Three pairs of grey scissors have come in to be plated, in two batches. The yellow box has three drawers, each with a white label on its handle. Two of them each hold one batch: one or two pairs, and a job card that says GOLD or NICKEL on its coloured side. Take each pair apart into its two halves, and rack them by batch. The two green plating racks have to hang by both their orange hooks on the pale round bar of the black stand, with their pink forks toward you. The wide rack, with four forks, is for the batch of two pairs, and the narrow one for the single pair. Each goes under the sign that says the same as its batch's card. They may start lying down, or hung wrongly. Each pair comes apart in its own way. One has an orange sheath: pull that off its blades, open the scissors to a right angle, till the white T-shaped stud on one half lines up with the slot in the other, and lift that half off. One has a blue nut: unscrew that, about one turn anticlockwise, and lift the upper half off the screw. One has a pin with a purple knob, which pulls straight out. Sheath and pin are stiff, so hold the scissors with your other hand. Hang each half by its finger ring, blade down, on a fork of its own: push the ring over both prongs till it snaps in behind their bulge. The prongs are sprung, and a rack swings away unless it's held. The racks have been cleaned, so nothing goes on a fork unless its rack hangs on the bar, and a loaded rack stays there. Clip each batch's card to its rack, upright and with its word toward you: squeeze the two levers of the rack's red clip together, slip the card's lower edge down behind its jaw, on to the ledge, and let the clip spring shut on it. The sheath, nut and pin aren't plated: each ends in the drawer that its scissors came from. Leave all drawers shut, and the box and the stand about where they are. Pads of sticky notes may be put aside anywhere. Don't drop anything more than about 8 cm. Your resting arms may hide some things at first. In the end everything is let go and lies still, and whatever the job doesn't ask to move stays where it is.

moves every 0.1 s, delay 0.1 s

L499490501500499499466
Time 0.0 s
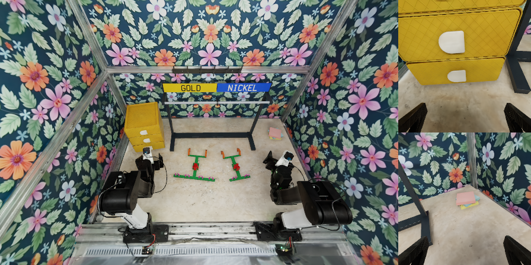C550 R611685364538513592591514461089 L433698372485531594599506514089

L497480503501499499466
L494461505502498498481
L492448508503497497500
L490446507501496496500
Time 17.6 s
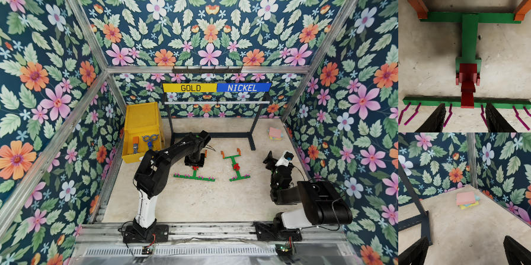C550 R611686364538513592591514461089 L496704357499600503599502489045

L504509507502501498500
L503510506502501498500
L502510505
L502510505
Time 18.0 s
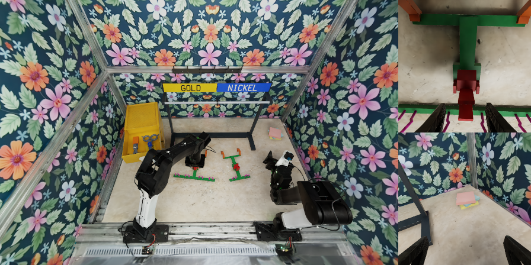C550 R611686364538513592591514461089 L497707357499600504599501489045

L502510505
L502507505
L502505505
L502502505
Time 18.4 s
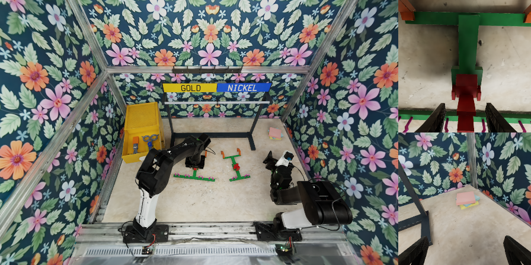C550 R611686364538513592591514461089 L497709357499600504599501489045

L502501504
L501501503
L501501503
L501501503
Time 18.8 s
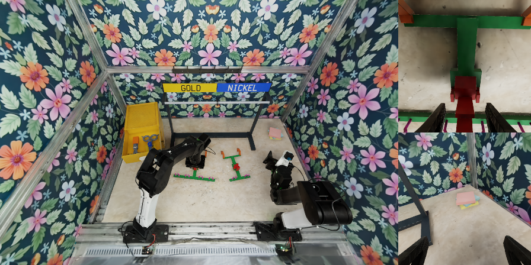C550 R611686364538513592591514461089 L497709358500600505599501489045

L500501502
hold
hold
L500500500500500500463
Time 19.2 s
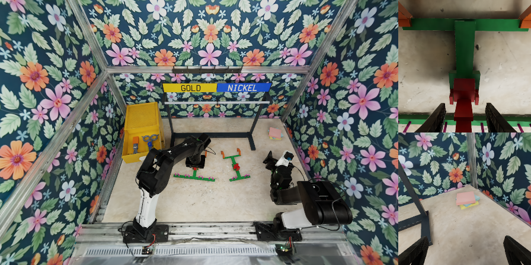C550 R611686364538513592591514461089 L498710358501600506599500488045

L500500500500500500463
L500500500500500500480
L500500500500500500493
L500500500500500500493
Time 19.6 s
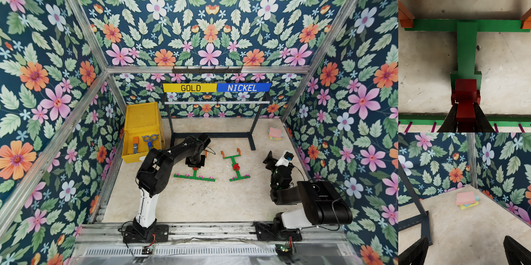C550 R611686364538513592591514461089 L497710358501600506599500488016

L500500500500500500493
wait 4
L500486499
L500472499
L499457499504500500490
L500444501508500500490
L499444504516499499490
L497444508524498499490
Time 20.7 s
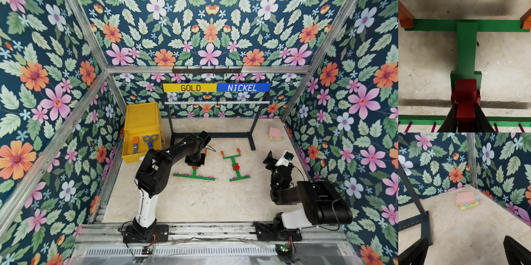C550 R611686364538513592591514461089 L497704358500600506599501488016

L497449511529498499490
L498456512531497500490
L499461518532497499490
L500461521533496498490
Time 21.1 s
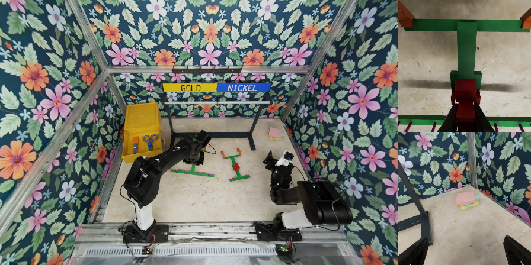C550 R611686364538513592591514461089 L495694358499597526599505487016

L501458524535496497490
L502454526537496496490
L503453527538496495490
L503451528538496495490
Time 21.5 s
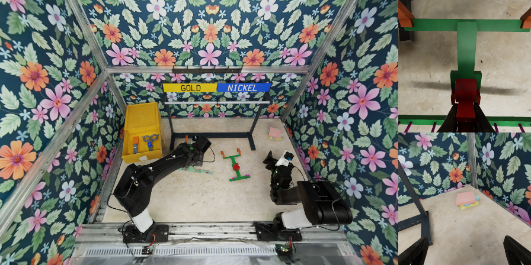C550 R611686364538513592591514461089 L494690360497588548599509489016

L504450529538497495490
L505447529539497494490
L505444528539497494490
L504441528540497493490
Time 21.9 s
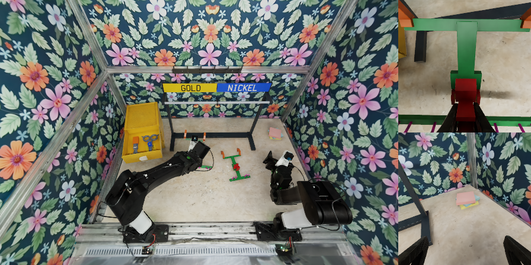C550 R611686364538513592591514461089 L493687364497575566599511491016

L504436529540497492490
L503433528541497491490
L504426527541497490490
L503421526541496489490
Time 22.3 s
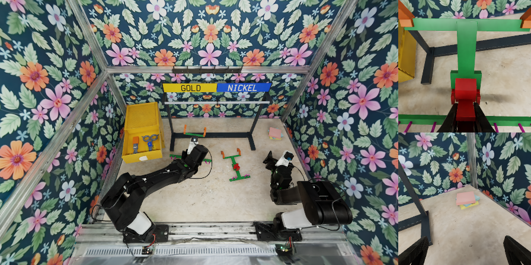C550 R611686364538513592591514461089 L493681370499553585599514493016

L502428521534496489490
L499422520534496488490
L497419519534496488490
L494417518533496488490
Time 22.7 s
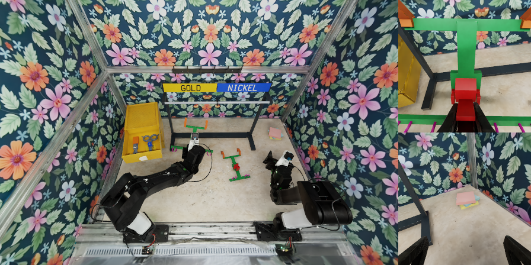C550 R611686364538513592591514461089 L495671375501531595599512495016

L492417517531496488490
L494434511524497490490
L496448506518498491490
L499458502514498491490
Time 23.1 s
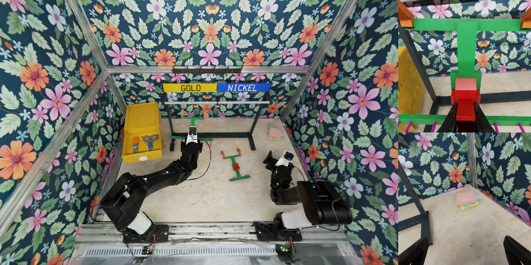C550 R611686364538513592591514461089 L493658380501512599600509498016

L499464501511499492490
L499466501510498492490
L499467501510498492490
L499468501510499492490
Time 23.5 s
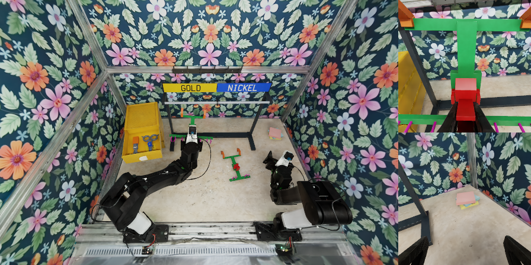C550 R611686364538513592591514461089 L493656380500509600600509499016

L500472500508499493490
L499481499506500495490
L499488499503500497490
L499493498
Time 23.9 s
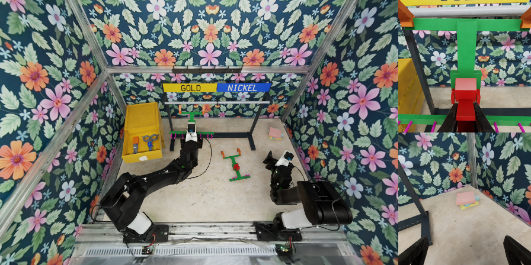C550 R611686364538513592591514461089 L493650381499502600600503500016

L499496498
L500498499
hold
L501502500
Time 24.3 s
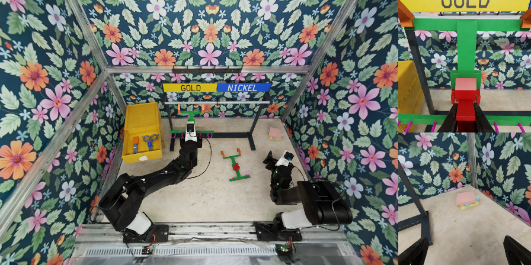C550 R611686364538513592591514461089 L493648381499501600600502501016

L501503500
L501503500
L501502500
L501502500
L501502500
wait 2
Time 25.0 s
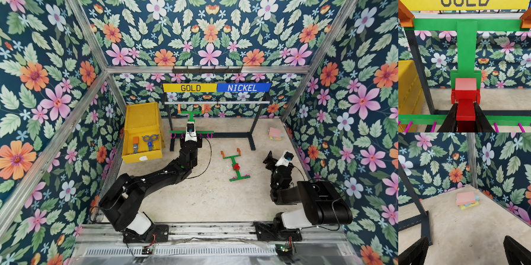C550 R611686364538513592591514461089 L493649381499501600600502501016

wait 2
L499502508
L497503516
L496505524
L497511528
L501514520
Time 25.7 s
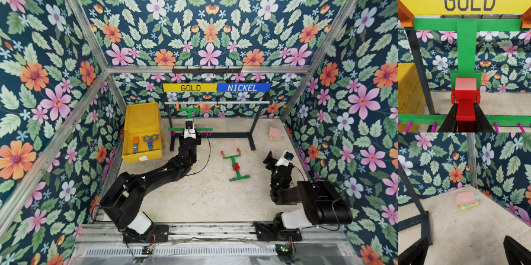C550 R611686364538513592591514461089 L491647385498500600600502502016

L503511511
L504506505
L503504504
L502504504
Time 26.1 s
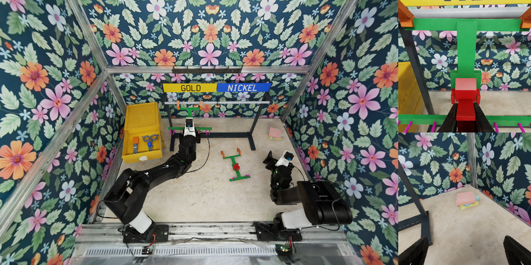C550 R611686364538513592591514461089 L491649388499502600600503501016

L502504504
L501504504
L501504503
L500502507
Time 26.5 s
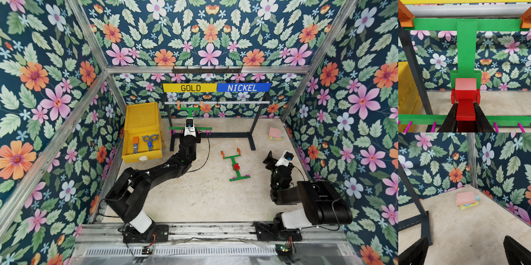C550 R611686364538513592591514461089 L491650389499502600600503501016

L500500512
L500500516
L500501517
L501504514
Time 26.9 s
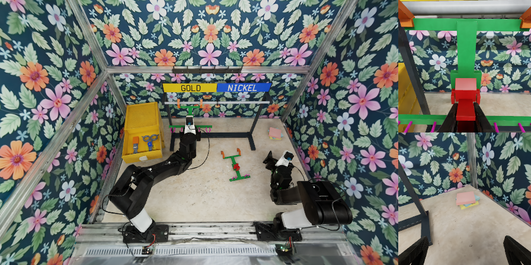C550 R611686364538513592591514461089 L491650393499501600600502501016

L501507511
L501510507
L501511504
L500509502
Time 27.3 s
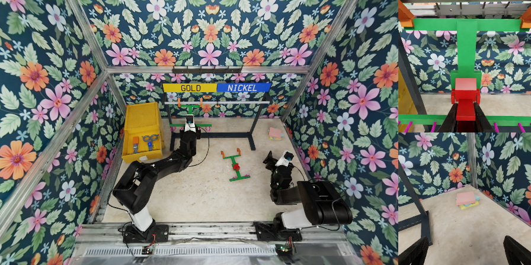C550 R611686364538513592591514461089 L491652396499502600600502501016

L500509501
L499511500
L499514499
L499515498
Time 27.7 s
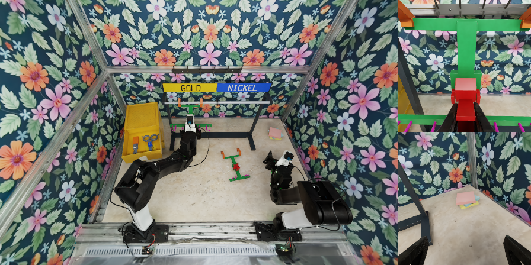C550 R611686364538513592591514461089 L492653397499500600600501501016

L498514497
L498513497498499502490
L498513497497499502490
L498513497497499502490
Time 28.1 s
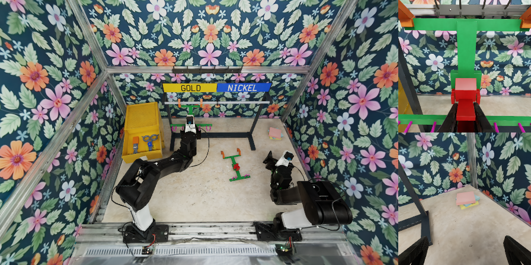C550 R611686364538513592591514461089 L492654397499499600600501501016

L498513497497499502490
L498512497497499502490
L499509498
L500508499
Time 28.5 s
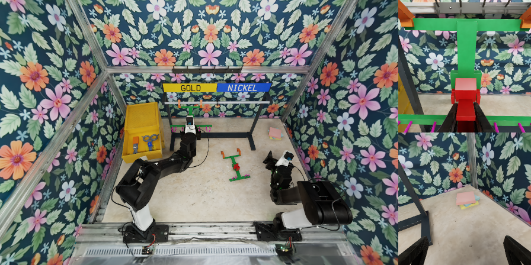C550 R611686364538513592591514461089 L492655397500500600600501500016

L500507499
L499507500
L499507500
L499507500
L499507500
L499506500
L499506500
L499506500
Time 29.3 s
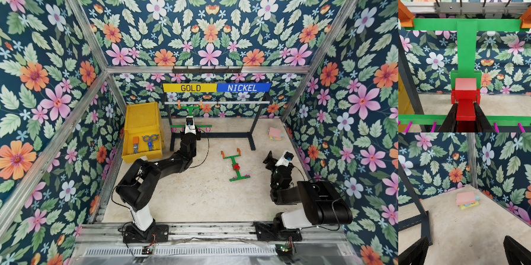C550 R611686364538513592591514461089 L491655397499500600600501501016

L500506500
L500506500
L500506500
L499506500
L499506500
L500505500
L500504500
L500504500
L499504500
R494501499496498500460 L500504500499500501535
R488502498492496500460 L500504500499500501535
R478503497485493500474 L501500500500501500525
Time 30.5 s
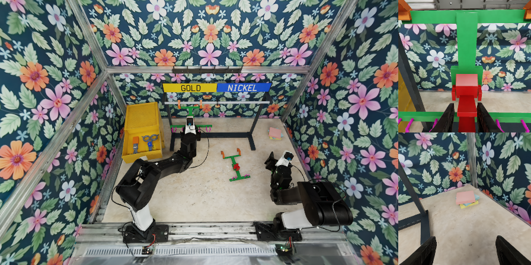C550 R611686364537514592591514461060 L491659396498504600600504502037

R471507498480490500494 L503484501506502496500
R468514497474489500500 L503476487508502495500
R469524494470489499500 L504475473508502495500
R469529491467489499500 L501476461507501495500
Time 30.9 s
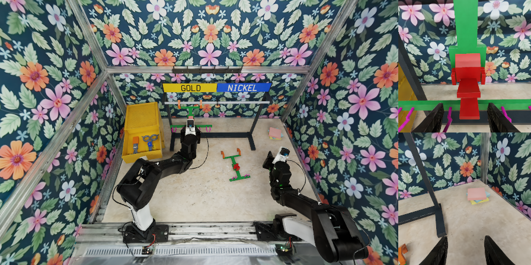C550 R604681364530521593594510468044 L491662396497508600600506502050

R469528489467489499500 L502470456508501494500
R469523488468489499500 L500469471509500494500
R469519487470490499500 L497474485508499494500
R469518486471490500500 L497480496506499495500
